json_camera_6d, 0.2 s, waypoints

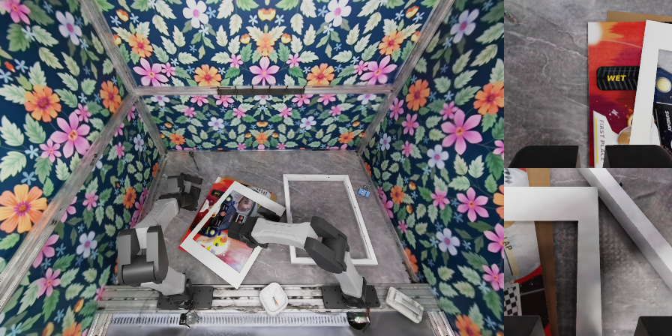R 51 304 888, 36 9 93, 84 41 -37, 20. L -258 173 946, 22 4 98, 94 25 -22, 0. Camera 903, -1 -63 -78
{"right": {"position": [0.051, 0.304, 0.888], "rotation": [0.411, -0.909, -0.074, 0.836, 0.408, -0.366], "gripper": 0.020}, "left": {"position": [-0.258, 0.173, 0.946], "rotation": [0.258, -0.966, -0.015, 0.942, 0.255, -0.220], "gripper": 0.000}}

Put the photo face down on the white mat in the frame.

{"right": {"position": [0.047, 0.277, 0.858], "rotation": [0.422, -0.904, -0.072, 0.839, 0.419, -0.346], "gripper": 0.000}, "left": {"position": [-0.258, 0.173, 0.946], "rotation": [0.258, -0.966, -0.016, 0.941, 0.255, -0.222], "gripper": 0.000}}
